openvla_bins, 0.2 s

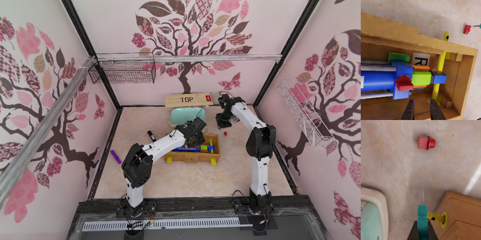R 257 46 952, -10 56 82, 24 82 -53, 9. L 112 131 861, 39 30 87, 88 -39 -27, 17. Camera 888, -1 -64 -77

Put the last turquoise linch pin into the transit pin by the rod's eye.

122 128 127 123 124 137 0 134 134 124 138 134 135 45
